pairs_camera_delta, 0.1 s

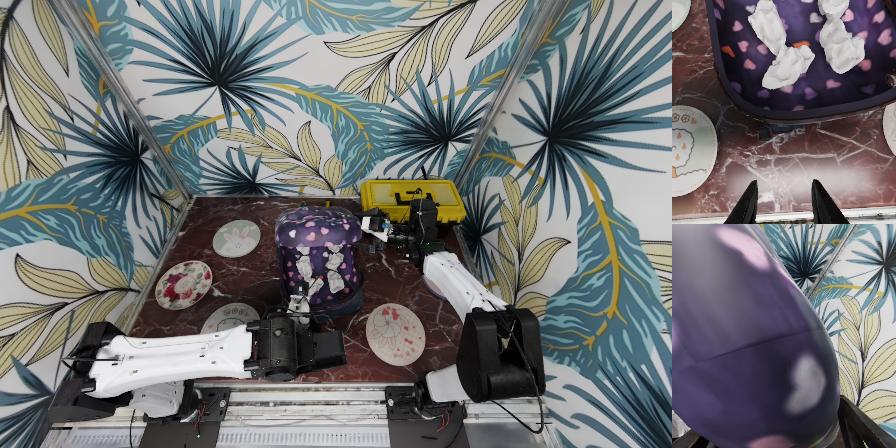R 50 14 685, -94 -13 31, 19 -97 17, 77. L -85 242 599, -2 7 100, 99 11 1, 37. Camera 799, 1 -62 -78

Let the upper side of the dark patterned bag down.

R: position x=+1 y=+51 z=+7 rotation rx=+16.1 ry=+4.6 rz=-4.6 grip=-1 | L: position x=-8 y=-14 z=-6 rotation rx=+5.1 ry=-0.4 rz=-6.4 grip=-1
